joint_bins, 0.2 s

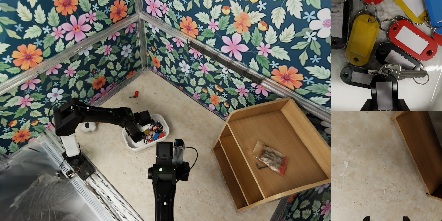R joints 42 83 76 -63 30 6, 292 -155 215, 55 -17 -82, 38 -82 43, 32. L joints -26 103 65 -46 -1 -15, 303 168 38, 10 -1 -100, -18 -98 0, 22. Camera 60 -259 1010, 41 37 -83, 67 -74 0

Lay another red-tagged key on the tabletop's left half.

128 128 128 128 128 128 93 128 129 111 146 128 127 30
